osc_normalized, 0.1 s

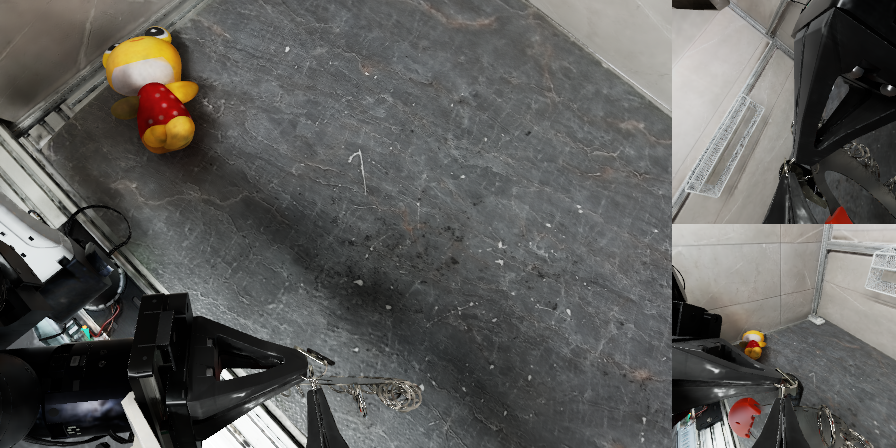R 119 -14 369, 52 83 -20, 85 -53 1, 1. L 122 24 368, 77 -63 -9, -43 -41 -80, 2. Camera 145 -2 750, 19 18 -97, 70 -71 0

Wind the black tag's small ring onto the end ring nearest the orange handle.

[0.000, 0.000, 0.000, 0.000, 0.000, 0.000, 1.00, 0.000, 0.000, 0.000, 0.000, 0.000, 0.000, 1.00]
